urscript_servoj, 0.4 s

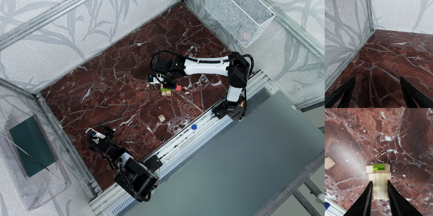R joints 38 103 78 -53 -2 -16, 297 -69 91, 15 16 -98, 81 -59 3, 28. L joints 17 77 7 47 0 0, 312 395 70, 88 26 -40, 29 -96 0, 92. Camera -10 188 1064, 21 -16 -96, -60 -80 0
servoj([0.6608, 1.7931, 1.3685, -0.9241, -0.0331, -0.2832]) # right
rq_move(178) # right
servoj([0.2967, 1.3427, 0.1229, 0.8237, -0.0056, 0.0044]) # left
rq_move(0) # left

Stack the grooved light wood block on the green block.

servoj([0.6480, 1.7985, 1.3535, -0.8867, -0.0677, -0.2993]) # right
rq_move(208) # right
